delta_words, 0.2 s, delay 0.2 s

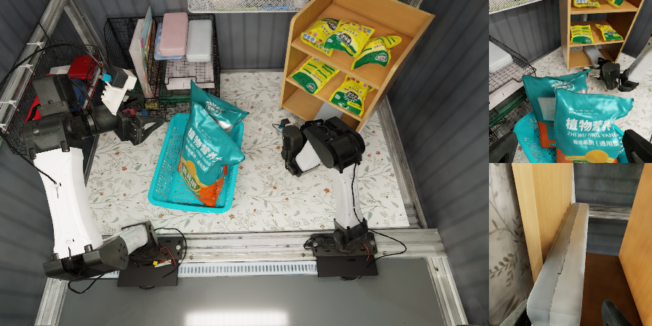R 261 890 611, 67 15 73, 8 -99 13, 56. L -239 540 429, 69 42 59, 66 -2 -75, 90. Camera 936, -2 89 46, 100 2 0

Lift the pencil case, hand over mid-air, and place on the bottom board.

R left 1 down 2 near 1 tipnear 2 tipleft 4 open 4 L right 0 tipaway 0 open 1
